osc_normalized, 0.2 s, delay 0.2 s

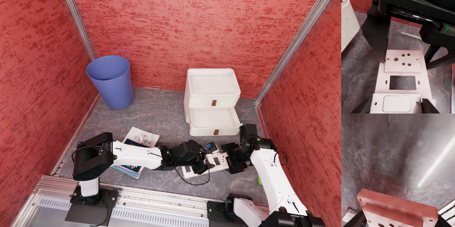R 191 -273 127, 17 21 -96, -92 -31 -23, 70. L 180 -196 144, 27 -82 -50, -94 -34 4, 56. Camera -114 -32 821, 62 4 -78, 10 -99 2

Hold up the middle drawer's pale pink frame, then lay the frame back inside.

[0.000, 0.000, 0.000, 0.000, 0.000, 0.000, -0.21, -0.001, 0.002, -0.001, 0.000, 0.000, 0.000, 0.65]
